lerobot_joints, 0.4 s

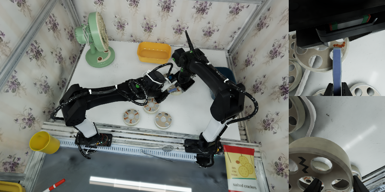R joints 26 102 92 -82 1 71, 278 -160 155, -1 -1 -100, -69 -72 2, 40. L joints -60 91 67 -18 2 0, 234 -84 175, 38 -64 -67, -86 -51 0, 10. Camera -196 8 894, 49 3 -87, 7 -100 0
{"right_j1.pos": 26.0, "right_j2.pos": 101.8, "right_j3.pos": 91.7, "right_j4.pos": -82.2, "right_j5.pos": 1.2, "right_j6.pos": 71.1, "right_grip.pos": 45, "left_j1.pos": -59.6, "left_j2.pos": 91.1, "left_j3.pos": 67.4, "left_j4.pos": -18.0, "left_j5.pos": 1.6, "left_j6.pos": 0.1, "left_grip.pos": 11}

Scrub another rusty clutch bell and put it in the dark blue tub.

{"right_j1.pos": 26.5, "right_j2.pos": 100.4, "right_j3.pos": 90.0, "right_j4.pos": -81.7, "right_j5.pos": 0.7, "right_j6.pos": 74.0, "right_grip.pos": 0, "left_j1.pos": -61.7, "left_j2.pos": 92.9, "left_j3.pos": 67.3, "left_j4.pos": -17.8, "left_j5.pos": 1.4, "left_j6.pos": 0.1, "left_grip.pos": 0}
